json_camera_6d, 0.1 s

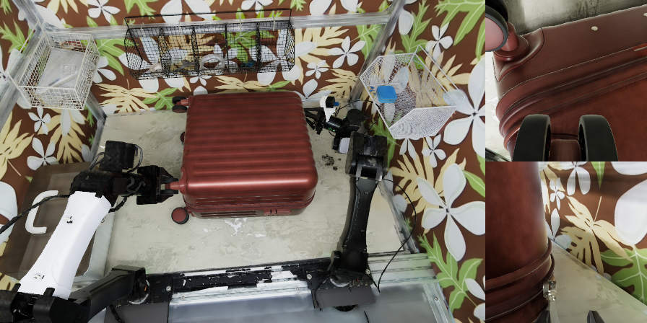R 244 -191 1025, -88 -41 23, 47 -75 46, 22. L -215 73 765, 47 12 87, -4 -99 16, 46. Camera 888, -2 -53 -85
{"right": {"position": [0.244, -0.191, 1.025], "rotation": [0.019, -0.515, -0.857, 0.471, -0.752, 0.462], "gripper": 0.022}, "left": {"position": [-0.215, 0.073, 0.765], "rotation": [-0.880, 0.109, 0.462, -0.040, -0.987, 0.157], "gripper": 0.046}}

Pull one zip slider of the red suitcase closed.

{"right": {"position": [0.225, -0.196, 1.036], "rotation": [0.026, -0.532, -0.846, 0.440, -0.754, 0.488], "gripper": 0.022}, "left": {"position": [-0.217, 0.072, 0.770], "rotation": [-0.887, 0.133, 0.442, -0.061, -0.983, 0.174], "gripper": 0.003}}
